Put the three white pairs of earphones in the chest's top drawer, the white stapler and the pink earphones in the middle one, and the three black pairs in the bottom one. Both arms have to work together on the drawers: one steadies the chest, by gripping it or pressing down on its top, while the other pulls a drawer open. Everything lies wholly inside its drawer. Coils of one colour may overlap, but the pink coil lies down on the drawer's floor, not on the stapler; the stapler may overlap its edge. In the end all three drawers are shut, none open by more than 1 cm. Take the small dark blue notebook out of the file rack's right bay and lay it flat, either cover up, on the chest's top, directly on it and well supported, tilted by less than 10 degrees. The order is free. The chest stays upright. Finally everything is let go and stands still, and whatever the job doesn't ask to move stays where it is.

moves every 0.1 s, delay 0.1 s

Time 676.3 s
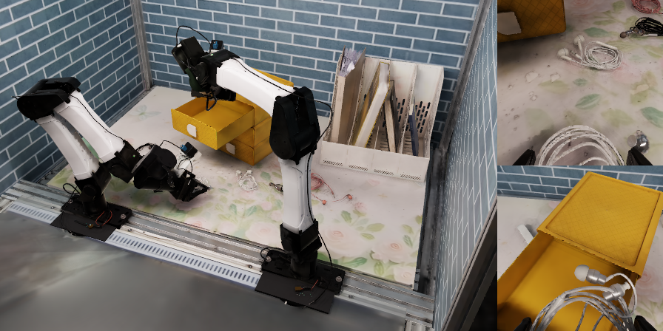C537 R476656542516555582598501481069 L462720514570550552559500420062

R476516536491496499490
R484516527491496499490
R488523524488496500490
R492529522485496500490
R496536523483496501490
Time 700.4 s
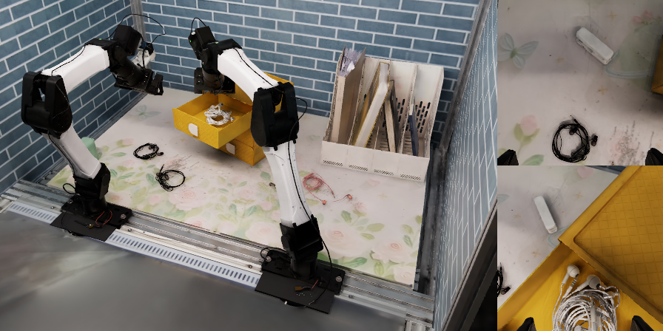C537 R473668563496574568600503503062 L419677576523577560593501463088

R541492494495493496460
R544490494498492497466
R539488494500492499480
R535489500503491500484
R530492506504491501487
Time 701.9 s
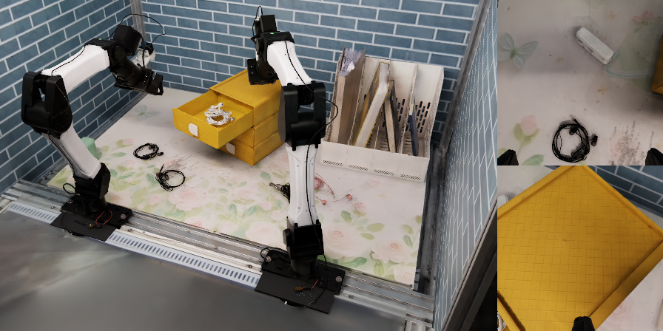C537 R507664567491574567599499515000 L419677576523577560593501463088

R506495501503497501500
R503495501503498501500
R500495500502498501500
R497495499502498501500
R497494499502498501500
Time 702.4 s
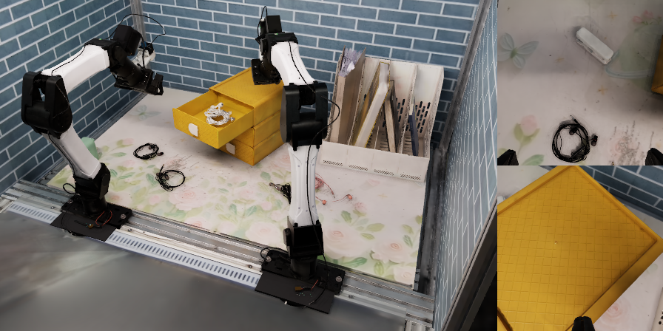C537 R510664567490573567599499516000 L419677576523577560593501463088

R498495499
R498494499
R498495499
R499497499
hold
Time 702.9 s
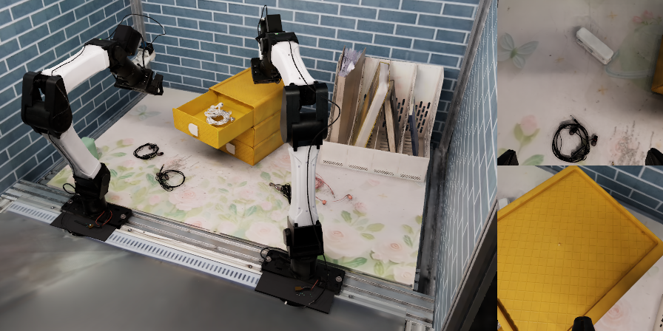C537 R509663567488572568598499518000 L419677576523577560593501463088

hold
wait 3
L501500495
L501500490
L502502477500502499500
L503503466500503499500
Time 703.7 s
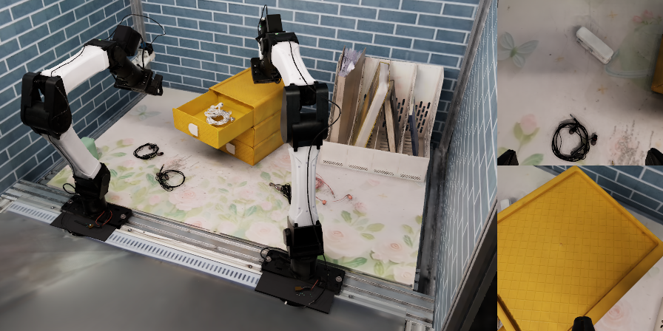C537 R509663567488572569598499518000 L419677574523577560593501463088

L507504456501505499500
L508505454502505499500
L507506459501504499500
L508508462501503499468
L510509463502503500468
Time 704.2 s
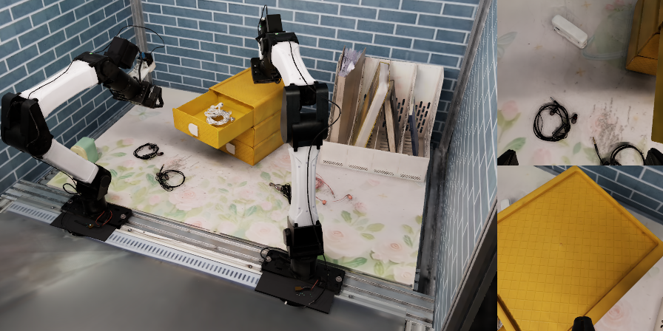C537 R509663567488572569598499518000 L423678558531574560589499455081

L510510467502502500482
L512510469503502499476
L514510472504501499477
L511509480504499499487
L515507483505498498477
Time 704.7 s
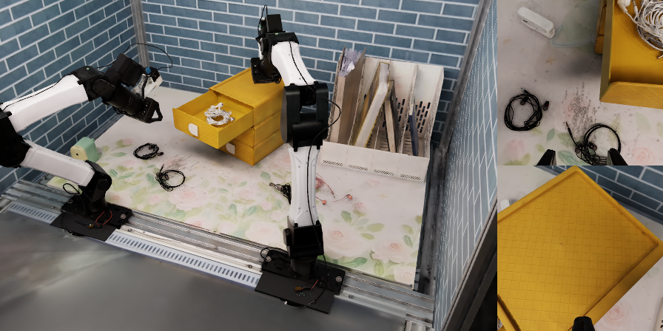C537 R509663567488572569598499518000 L430682542540571557583498444034

L518506485507497497478
L518504487507498497488
L522502489508498495487
L522500494508496494487
L525500492508498494500
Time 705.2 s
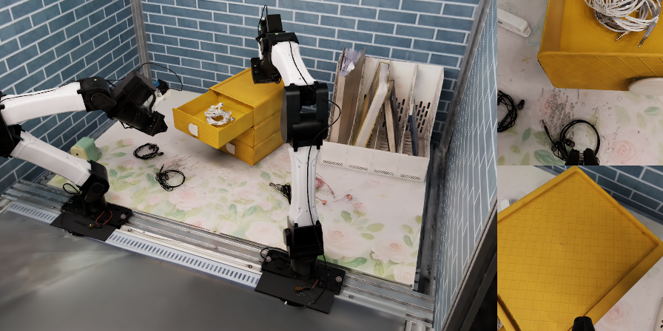C537 R509663567488572569598499518000 L438685533545568558579499439001

L519500497506497495500
L516498500506497495500
L515497500506497495500
L516496499506498495500
L515498499506499496500
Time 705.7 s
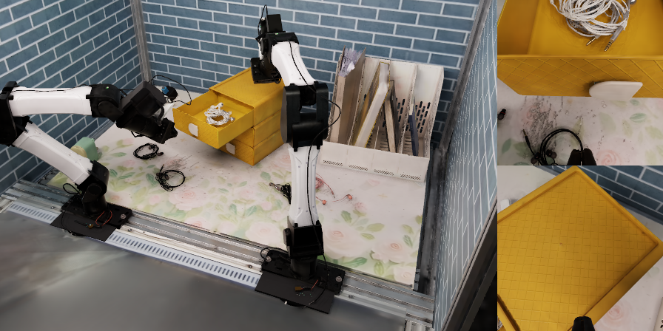C537 R509663567488572569598499518000 L446687529548564560578500438000

L512498500505499497500
L511498500505499497500
L511497500505499497500
L510498499505499498500
L509499499504499498500
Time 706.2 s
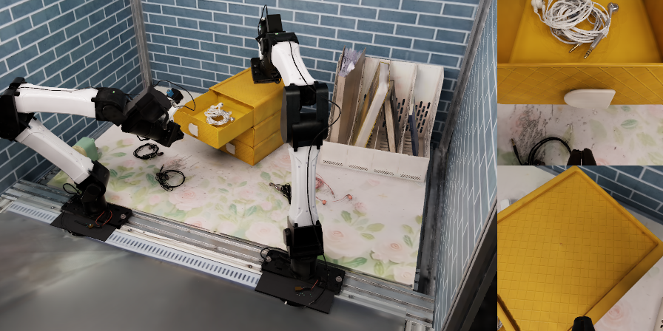C537 R509663567488572569598499518000 L450688528551561561577500436000

L507498500504499498500
L504498502503498499500
L502498502503498499500
L502498502503498499500
L501498502503499499500
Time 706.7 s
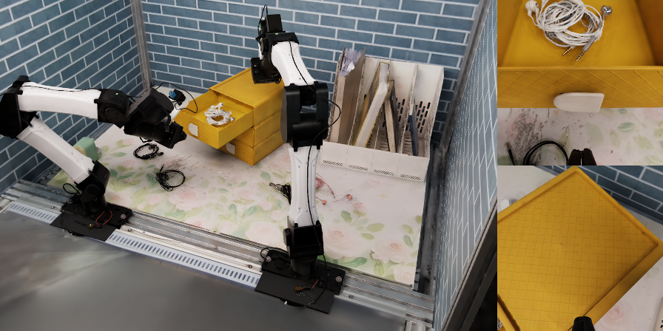C537 R509663567488572569598499518000 L452688527551559562577500436000

L501498502
L501499502
hold
hold
hold
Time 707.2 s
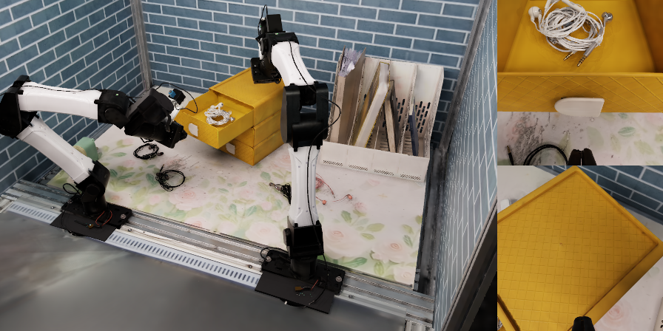C537 R509663567488572569598499518000 L452687528551557564578500437000

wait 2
R499502505
R498505509
R496511521 L502501502
R494515532 L503501504
R493518536 L509500511
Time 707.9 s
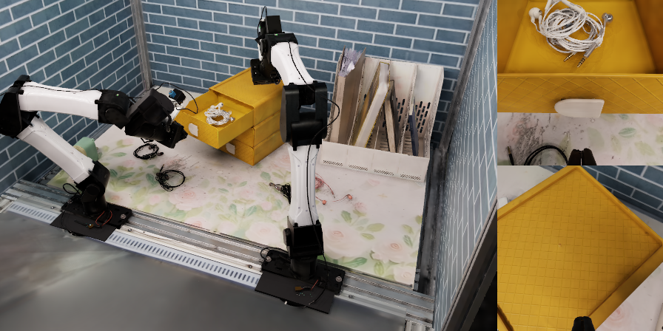C537 R509665569488573568598499518000 L452687528551557564578501437000

R494519533 L514500517
R496516522 L522499524500501498500
R497510515504500501500 L529496527502502496500
R498506510504500501500 L534492529504504492500
R499507506 L538489532506504490500
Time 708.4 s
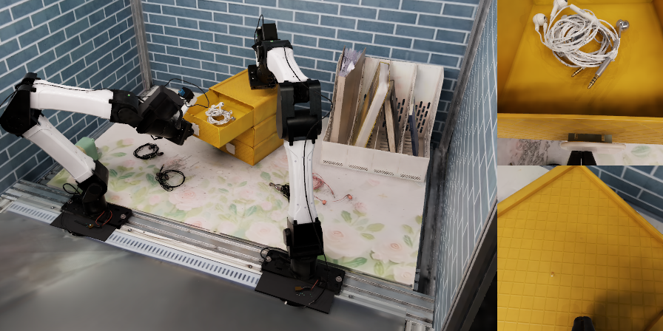C537 R507674578488573567598499518000 L457690537547557567580504440000

R499502505 L533488525506505489500
R499500504 L534487526507504489500
R500502502 L535487528508505488500
R500503501 L532487527508504489500
R500506499 L533486529508504488500
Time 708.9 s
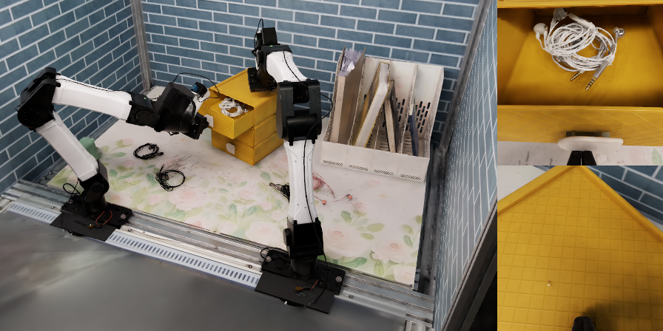C537 R507676580488571569598499518000 L467690548551549570579504439000

R500509497 L534485530509504488500
R500509496 L528485523507504489500
R500512495 L526483521506504490500
R500515495497500500500 L525478519505504490500
R501517494496500500500 L525478521504503490500
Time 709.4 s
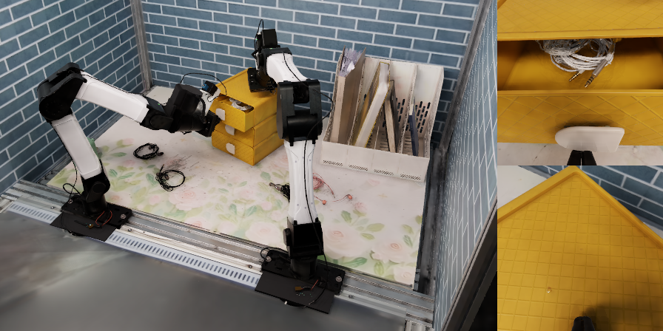C537 R507676581488569571598499518000 L474692557554542573579505439000

R501519494495500500500 L524478520503503491500
R501520494494500499500 L522478518503503492500
R501521493494500499500 L521478516503503493500
R501521492493500499500 L518478514503503493500
R501521492493500499500 L516478511502503493500
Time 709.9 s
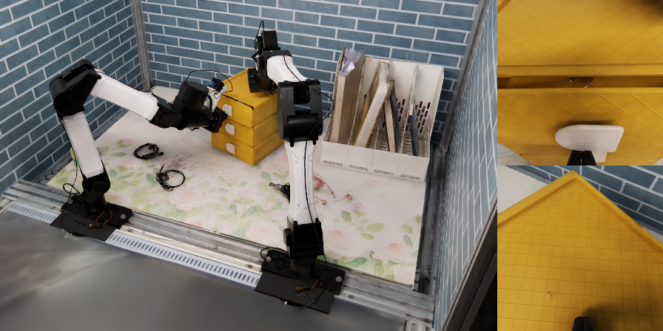C537 R507676582487567573598499518000 L479692563555540573579504439000

R501521492492500499500 L513479508502502493500
R501521492492500499500 L511480507502502493500
R501521491492500499500 L510483506501502494500
R501521491492500499500 L509484505501502494500
R501520492492500499500 L506485502501502495500
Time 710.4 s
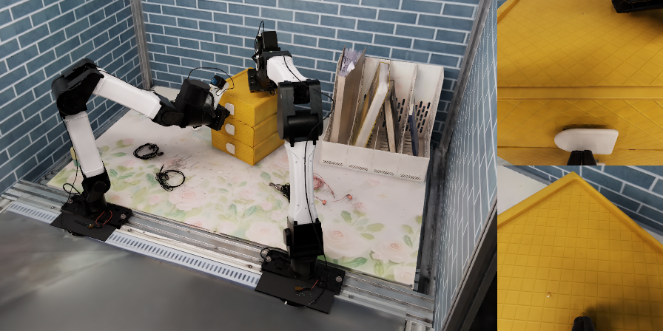C537 R507676582487566574598499518000 L481691564556538573579503438000

R501520492492500499500 L503485498501502495500
R501520492492500499500 L497488492501502495514
R501520492492500499500 L491492485501502495514
R501518493493500499500 L487505480501502495538
R501518493493500499500 L486518478501501496528
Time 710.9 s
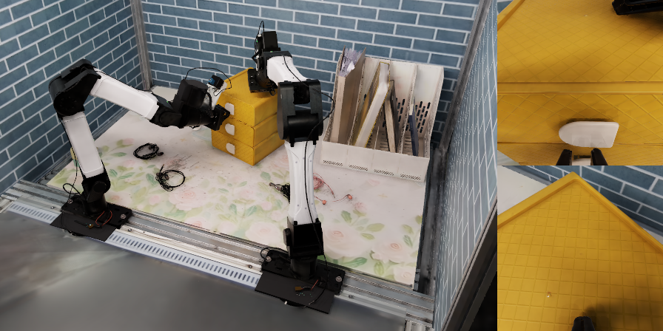C537 R507676582487566574598499518000 L479690563557537573578503438019

R500518493493500499500 L492529487500500496538
R501518493493500499500 L498530496500499496524
R501518493493500499500 L503519502501499494513
R501518493493500499500 L507515507501499495500
R501518493493500499500 L509509509501499494500
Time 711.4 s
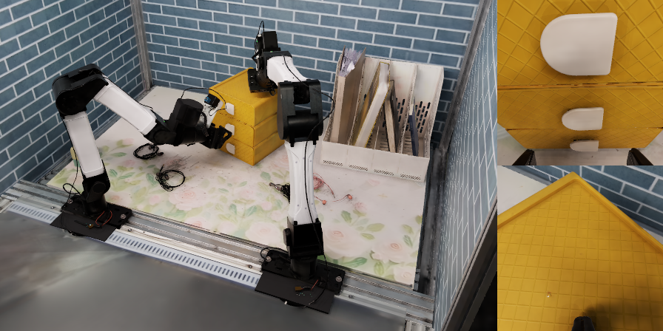C537 R507676582487566574598499518000 L477703558558538572577504436063

R501518493493500499500 L509505509501499495500
R501518493493500499500 L508501511500500496500
R501518493493500499500 L509495512500500495500
R501518493493500499500 L511493512501500495500
R501518493493500499500 L512492510501501496500
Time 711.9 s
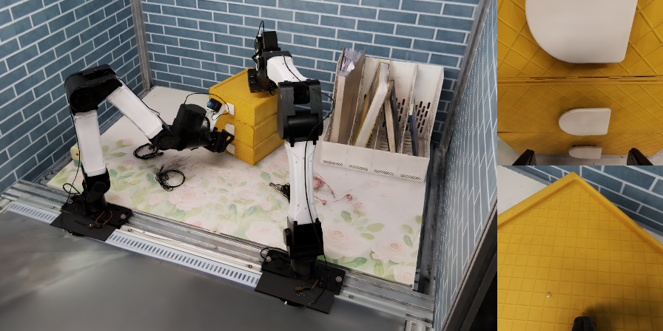C537 R507676582487566574598499518000 L478707561557537573578503438063

R501518493493500499500 L511493508500501497500
R501518493493500499500 L510493509500501497500
R501518493493500499500 L510494509500501497500
R501518493493500499500 L508497507
R501518493493500499500 L507496506
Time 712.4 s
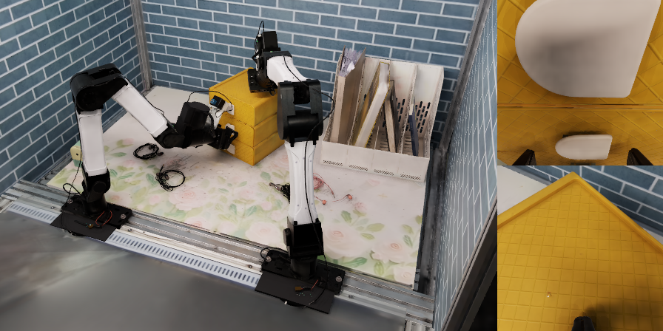C537 R507676582487566574598499518000 L481706564557536574579502438063

R501518493493500499500 L507495505
R501518493493500499500 L506494504
R500518493493500499500 L505495503
R501518493493500499500 L505496503
R501518493493500499500 L505496503
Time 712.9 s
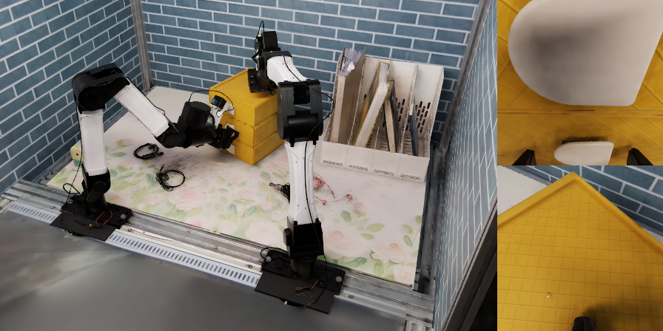C537 R507676582487566574598499518000 L482706565557536574578501438063

R501518493493500499500 L504496502
R501518493493500499500 L503497501
R501518493493500499500 L501498500
R501518493493500499500
R501518493493500499500
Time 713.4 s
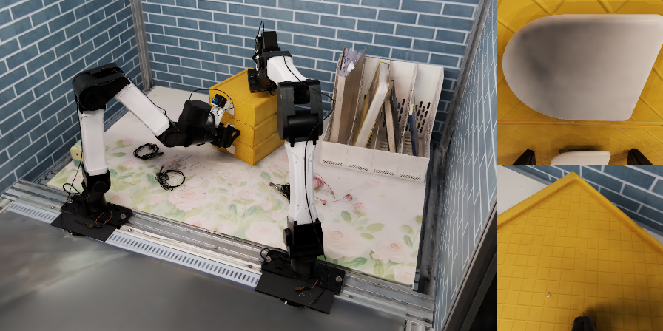C537 R507676582487566574598499518000 L483706565559535573578500437063

R501518493493500499500
R501518493493500499500 L500499501500500500460
R501518493493500499500 L499499501500500500460
R501518493493500499500 L499499501500500500460
R501518493493500499500 L499499500500500500465
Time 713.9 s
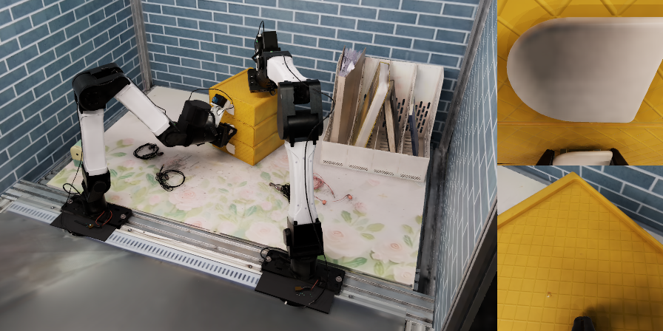C537 R507676582487566574598499518000 L483706565559535573578500437036

R501518493493500499500 L499499501500500500465
R501518493493500499500 L499499501500500500465
R501518493493500499500 L498499499
R501518493493500499500 L496499497
R501518493493500499500 L491499492
R501518493493500499500 L487500487
R501518493493500499500 L480500479
R501518493493500499500 L475500473
R501518493493500499500 L471499469
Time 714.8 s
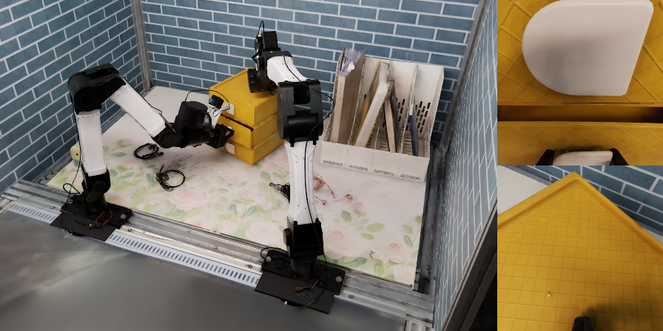C537 R506676582487566574598500518000 L480706562559535572577500436036

R501518493493500499500 L468499466
R501518493493500499500 L468499465
R501518493493500499500 L468499464
R501518493493500499500 L469499464
R501518493493500499500 L470499464
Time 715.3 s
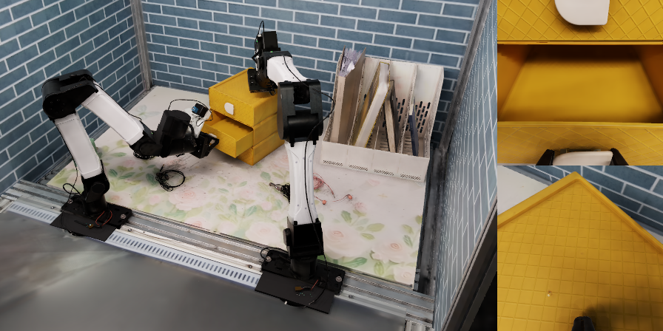C537 R506676582487566574598500518000 L468706550560535572577500436036

R501518493493500499500 L472499466
R501518493493500499500 L475498468
R501518493493500499500 L479498474
R501518493493500499500 L482498478
R501518494493500499500 L487499484
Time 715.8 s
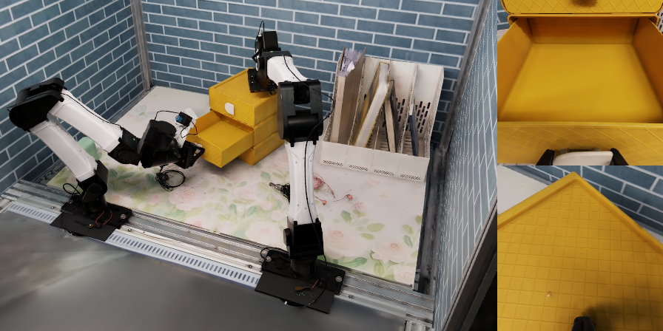C537 R507676581487566574598500518000 L459705537559536573578500437036

R501518493493500499500 L490499487
R501518494493500499500 L494499492
R501518494493500499500 L496499495
R500518494493500499500 L497499496502500499521
R500518494493500499500 L497499497502500499521
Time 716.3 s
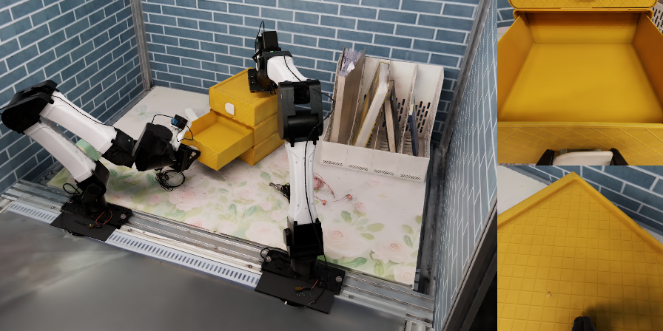C537 R507676581487566574598500518000 L457705534559536573578500437036

R501515494493500498500 L497499497502500499519
R501512494493500499500 L496501498
R500503494493500499500 L493503496
R500495494494500499500 L491503495
R503486492494499498500 L487498494499498502500
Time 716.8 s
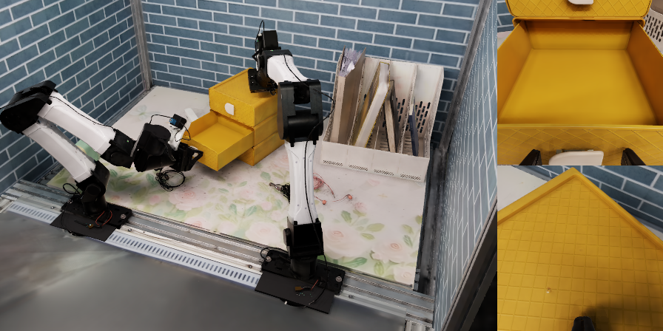C537 R507676580487569572598500518000 L457703533560533573577499436055

R506478489495498498500 L482496494498497502500
R512477482496496498500 L476491498494493502500
R517476477498493499500 L473486502492491501500
R520482472500491499514 L474483511490488500500
R523488465500490498507 L474486517488487500500
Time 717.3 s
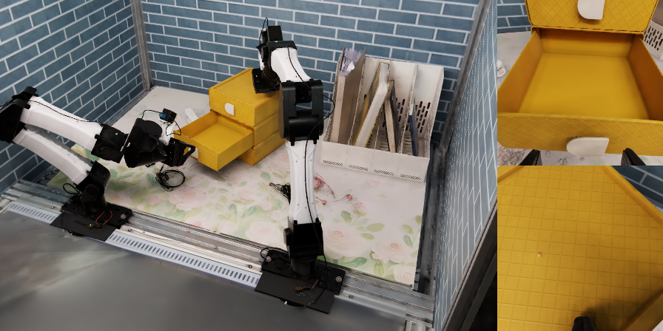C537 R511676574486577562598501521001 L451696531559532574579493439055

R522493466500491497505 L476492520488488502500
R525503467499492497504 L479494523487489502500
R521511470498492497507 L483495523486490500500
R517506474503491498500 L486494524485491499500
R514490481510490499508 L491495526484492498500
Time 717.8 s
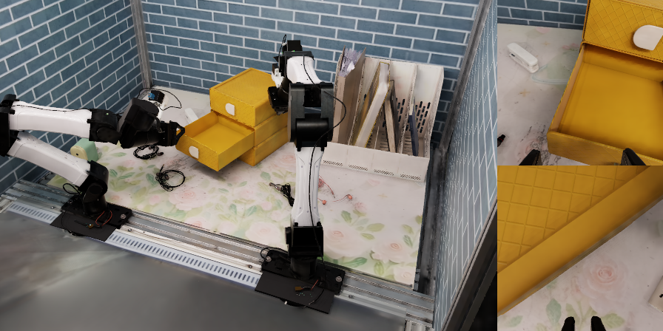C537 R522688556485587546596502528012 L443689541546539580589484457055

R513481485515489500508 L494496527483493497500
R513479491517489500505 L497500528483493497500
R513485493516490500508 L500502528483494496500
R514489494516490500508 L502503530483494495500
R514491495516490499500 L503502531483494494500
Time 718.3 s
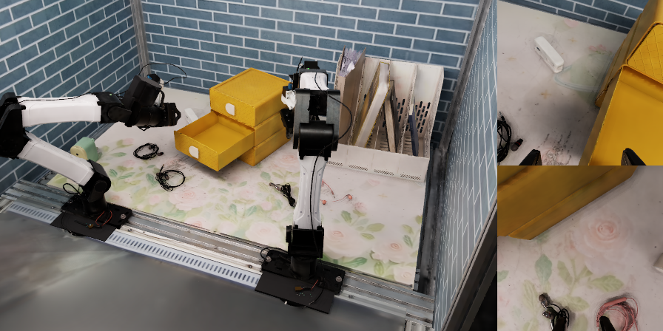C537 R530697541481590539594505534025 L438687556534550579594476475055

R514492496516489499508 L504503534484494493500
R514493497516489499508 L506505535484493493500
R514494498516489498505 L506507535484493493500
R513497499516489498500 L507509536483493493500
R513498501517488498500 L507511537483492492500
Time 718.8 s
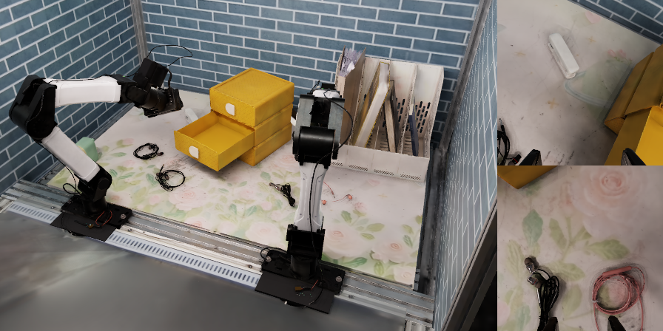C537 R537708529477591534591508540035 L438689572527562574595468492055

R513499502517488498500 L506513537483492493500
R513500505516489497500 L507517536483492493500
R512501508516489497500 L506519535483491493500
R512501510516489496500 L506521535483491493500
R509493516517491497500 L506524534482490493500
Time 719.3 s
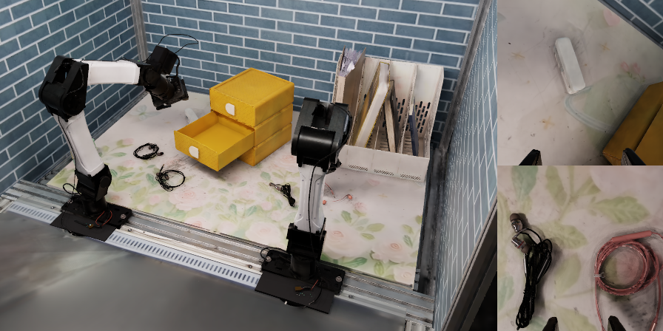C537 R541719519473592530588510547035 L440694589523572566592463509055

R506486522517493497500 L505525531482490493500
R504480527517494497500 L504524526483491494500
R504479527516496497500 L502520516486493495500
R504479525514497497500 L501518512487494495500
R504480524514497497500 L501517509488495496500
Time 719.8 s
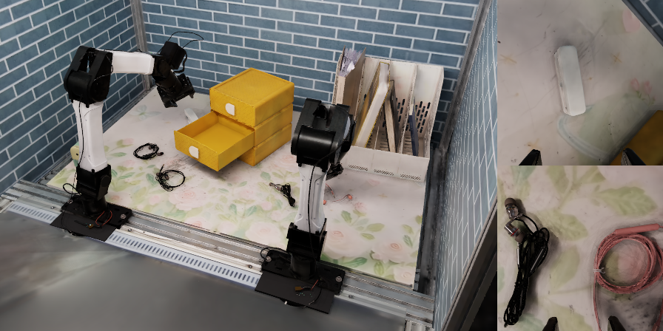C537 R542721518472591532585508552035 L442701602520580557589460524055

R503480522512498498500 L501517510489495496500
R503482519510498498500 L500517507490495497500
R503486514507499498500 L499516505490496497500
R502493507504500499500 L499514504491496497500
R501498501 L499512505491496497500
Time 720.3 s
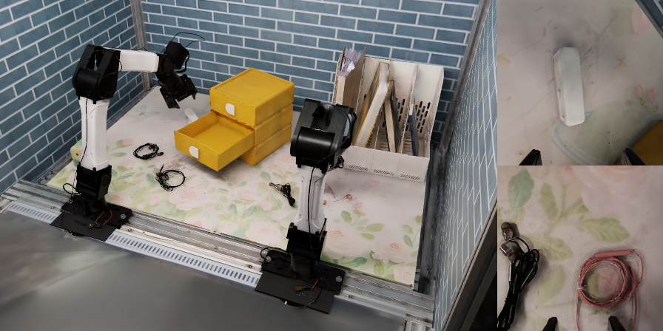C537 R543717523473587541584501554035 L443705606520583552586460530055

L498513504491496498500
R500502498 L498513504491496498500
R500502498 L498512501492497498500
R500502498 L497511499493498499500
R499502498 L497509497494498499500
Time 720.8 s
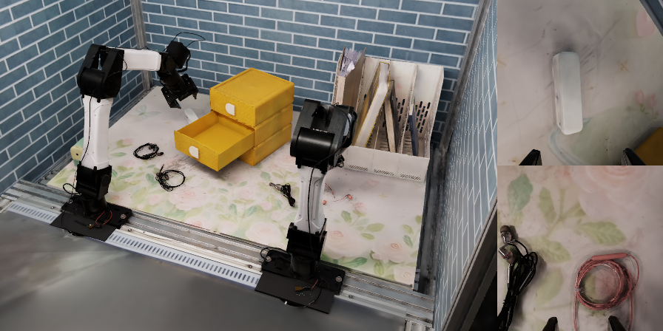C537 R543716524473587542584500554035 L444706609520584550585459534055

R499502498 L497508498494498499500
R500502498 L497508498494498499500
R500501498 L497508498494498499500
R500502498 L498508498495498499500
R499501498 L498506497496499499500
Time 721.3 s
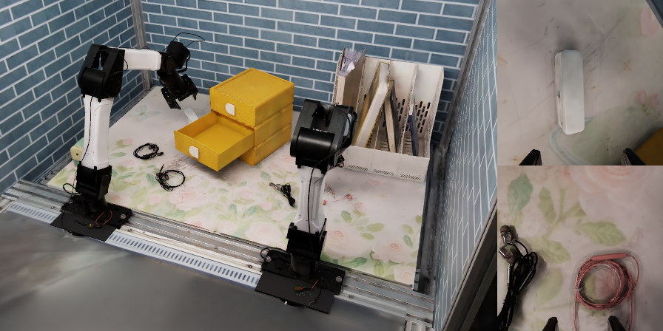C537 R543716524473587542584500554035 L443707609520585548584460536055

R500501498 L500503498
R500501498
R500501499
R499501499
hold
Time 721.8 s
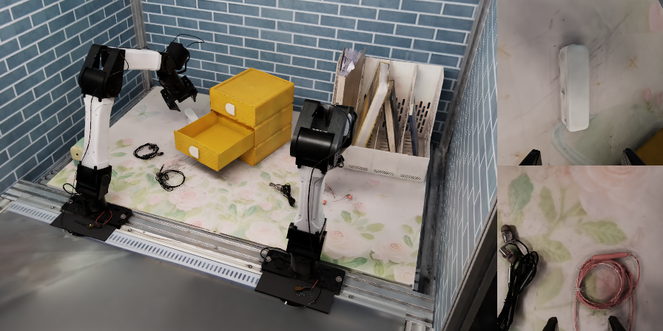C537 R543716524473587541584500554035 L443708608521587545584460537055

hold
R499505502500502500500 L500502504501500503500
R497508505500505500500 L501505508502499505500
R494518510500509499500 L502512516504498511500
R492526516500512499500 L502519522506496517500
R495532518501512498500 L502525524507496519500
R500536518501511498500 L502528523507496520500
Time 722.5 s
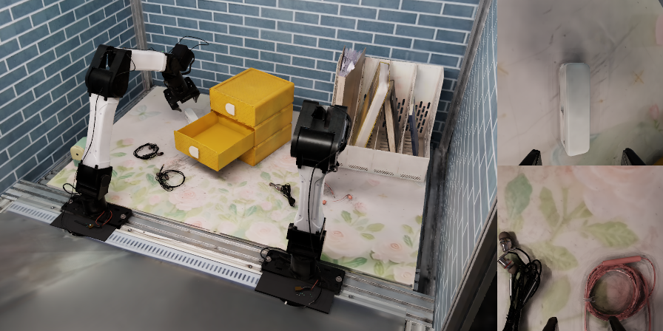C537 R540721524474587542587502549035 L444713614512587548586466539055

R504533516502508498500 L499529518506497516500
R505528514503505498500 L497527516506498511500
R505519513504503497500 L497523511506499507500
R503513511503502497500 L499521509506500505500
R503510507502501497500 L499518504504501504500
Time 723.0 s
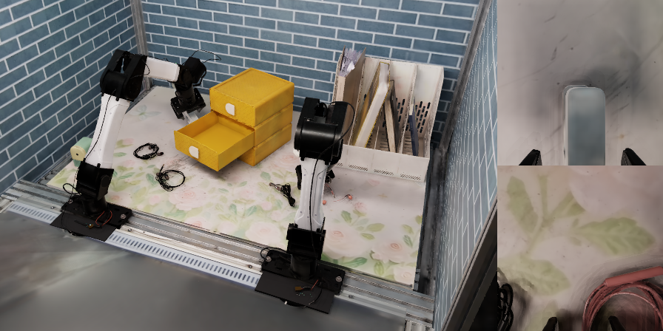C537 R540732527477587544591502542035 L444725620499586550588477542055

R503509504 L498518501502501504500
R502508502 L498512499502501504500
R502508502 L499508498502502504500
R502508501 L499507498502502504500
R502508501 L498506497501502504500
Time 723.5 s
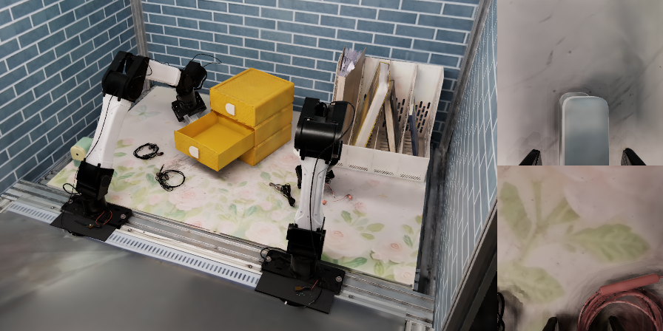C537 R540732529478586545591501542035 L444728621499585552588476541055

R502507500498501499465 L498506497501501504500
R501506498498501499465 L498506496500501504500
R501506497498501499485 L498505497500501504500
R502506497498501499494 L500503498
R502506497498501499495 L501503498500501502460
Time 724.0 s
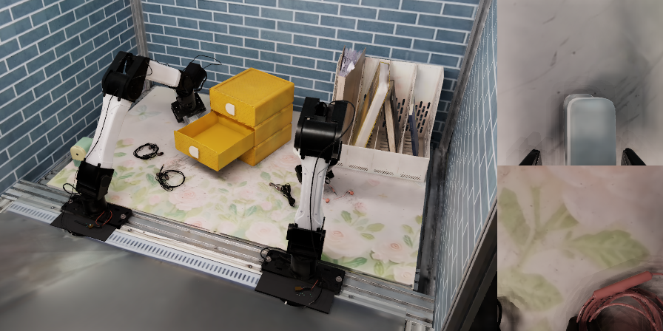C537 R540733530478586546591501542006 L444729621497585553589478541055

R502506497498501499495 L500503498500500501460
R502503497 L499502499500500500462
R502501497 L499503499499500500470
R503493495 L499503499499500500470
R503485494 L499503498499500500470
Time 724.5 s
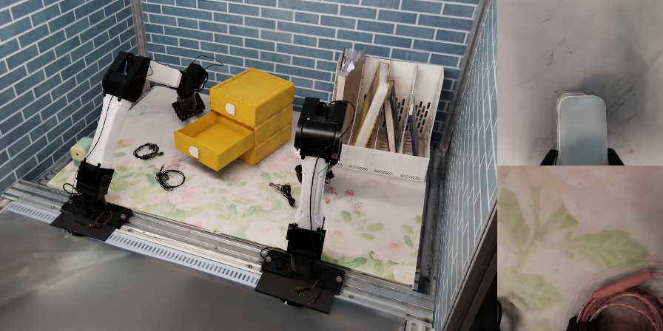C537 R540733530478586546591501542006 L444729621497584553589478540031

R505473489 L499499498
R507461487 L499496498
R508454489 L499487496
R509453490 L499478493
R505465490 L499466488
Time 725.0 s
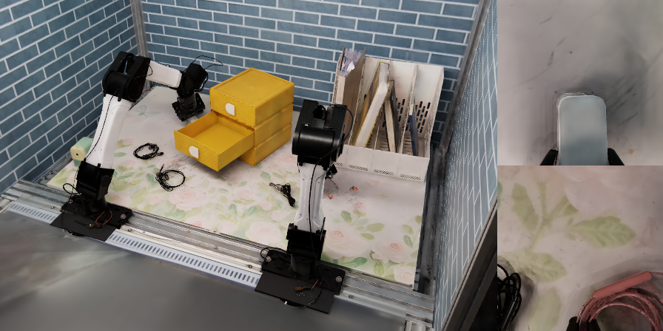C537 R542725525480588544592501540006 L444729621497584553589478540031

R502475491 L499457484
R500481494501497501495 L501451484
R500482498502497501495 L503447488503499497490
R500481503504497500495 L504447492505499496490
R500481505505497500495 L503451494505498496490
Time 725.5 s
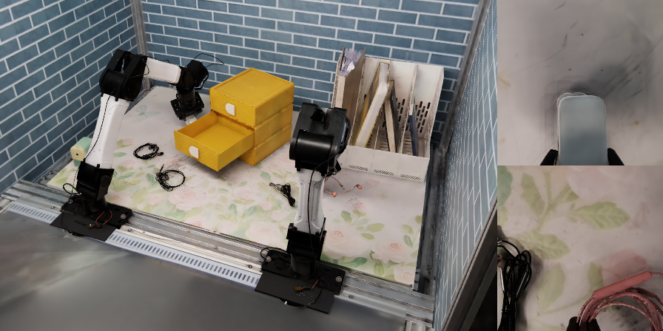C537 R543721521480589541592502540006 L443724614495587549591484539031

R500482506506498500495 L503455496505498496490
R500482506506498500495 L502458498506498496490
R500482506506498500495 L503460500506498496490
R500484506505498500495 L503458500507497495490
R499490504503499501495 L503458500507497495490
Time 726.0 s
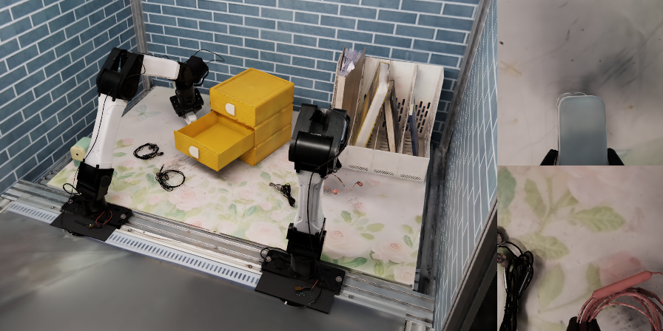C537 R543718522481588543591500541006 L443720611494588548591485539031

R498497501 L503457500507497495490
L502460501507498496490
L502463502506498496490
L502466503506498496490
L503466504506498496490
